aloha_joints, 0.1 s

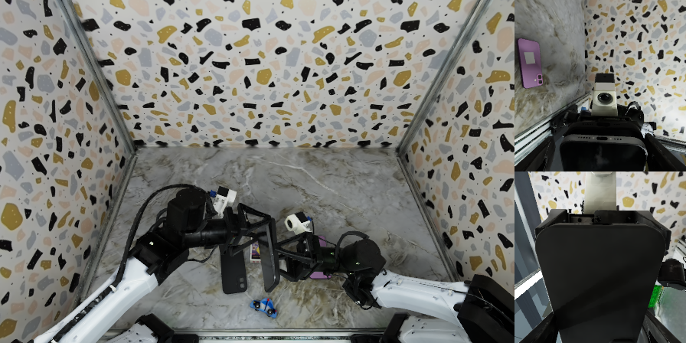R joints 48 72 22 69 -43 105, 132 15 293, -3 97 25, -2 25 -97, 74. L joints -33 56 49 -16 39 -73, 196 47 297, 25 -92 -30, 3 -30 95, 79. Camera -138 62 889, 65 -1 -76, 0 -100 1
[-0.577, 0.979, 0.856, -0.285, 0.680, -1.273, 0.85, 0.843, 1.256, 0.384, 1.211, -0.746, 1.829, 0.80]

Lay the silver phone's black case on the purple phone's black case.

[-0.567, 0.979, 0.881, -0.337, 0.764, -1.247, 0.84, 0.843, 1.256, 0.384, 1.212, -0.746, 1.829, 0.59]
